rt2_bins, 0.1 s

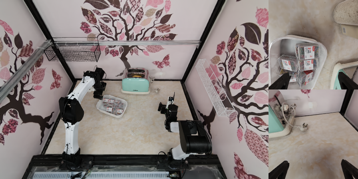R 386 -322 105, 92 -10 -38, -13 -99 -6, 93. L 458 195 149, 17 -2 -99, 98 -11 17, 84. Camera -117 -63 890, 64 0 -77, 0 -100 0

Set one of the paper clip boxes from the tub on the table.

0 128 128 128 128 128 128 0 128 128 128 128 127 128 29
